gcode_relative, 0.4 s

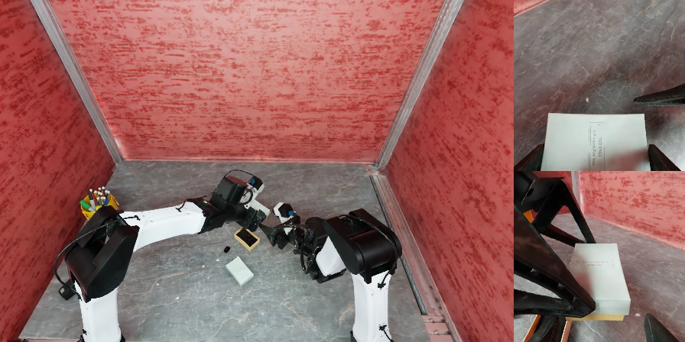R 380 -80 92, 64 75 -13, 76 -65 3, 63. L 400 -29 115, 55 -47 -68, -65 -76 0, 79. Camera -117 -52 815, 71 1 -71, 2 -100 0

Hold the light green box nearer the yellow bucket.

T1 G91 G1 X6.5 Y7.1 Z-0.1 A0.1 B-0.3 C-0.2 S63.8
T2 G91 G1 X0.0 Y0.0 Z0.0 A0.0 B0.0 C0.0 S76.3
